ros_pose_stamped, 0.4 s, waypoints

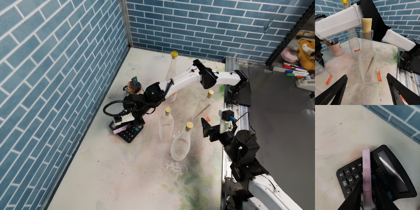R 539 82 41, 49 37 -79, 66 -75 5, 28. L 153 20 188, 49 -84 -23, -87 -50 0, 86. Camera 307 383 795, 13 -52 -85, -97 -24 0
right_pose: {position: {x: 0.5390, y: 0.0819, z: 0.0413}, orientation: {x: -0.881, y: -0.342, z: -0.314, w: 0.091}}
right_gripper: {position: 0.0279}
left_pose: {position: {x: 0.1534, y: 0.0205, z: 0.1876}, orientation: {x: 0.680, y: -0.392, z: 0.538, w: 0.310}}
left_gripper: {position: 0.0855}

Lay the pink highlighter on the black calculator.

right_pose: {position: {x: 0.5291, y: 0.0751, z: 0.1098}, orientation: {x: -0.880, y: -0.342, z: -0.317, w: 0.092}}
right_gripper: {position: 0.0274}
left_pose: {position: {x: 0.1534, y: 0.0205, z: 0.1877}, orientation: {x: 0.679, y: -0.392, z: 0.537, w: 0.310}}
left_gripper: {position: 0.0860}
